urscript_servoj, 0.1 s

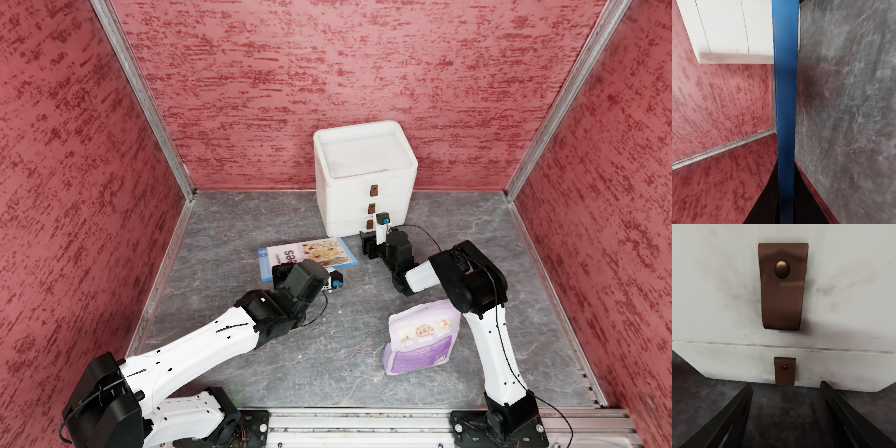R joints 26 137 69 52 6 3, 540 -64 37, 91 32 -27, 33 -94 0, 72. L joints -46 69 47 -24 -44 54, 300 165 194, 84 13 -52, -52 -7 -85, 9. Camera -123 60 879, 64 -1 -77, 0 -100 1
servoj([0.4544, 2.3844, 1.1968, 0.9126, 0.1114, 0.0449]) # right
rq_move(57) # right
servoj([-0.7964, 1.2011, 0.8183, -0.4249, -0.7610, 0.9467]) # left
rq_move(230) # left

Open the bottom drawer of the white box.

servoj([0.4570, 2.3954, 1.1971, 0.9466, 0.1260, 0.0428]) # right
rq_move(255) # left
